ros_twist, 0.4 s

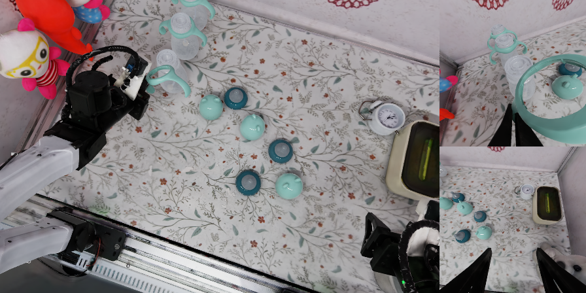R 236 -302 231, 69 6 -72, 9 -100 0, 72. L 400 272 126, 85 -15 -51, -28 -94 -20, 6. Camera 156 7 762, 22 6 -97, 31 -95 1

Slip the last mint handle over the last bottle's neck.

right_twist: {linear: {x: 0.000, y: 0.000, z: 0.000}, angular: {x: 0.00, y: 0.00, z: 0.00}}
right_gripper: {position: 0.072}
left_twist: {linear: {x: 0.070, y: 0.066, z: 0.035}, angular: {x: 0.91, y: -0.75, z: -0.18}}
left_gripper: {position: 0.000}
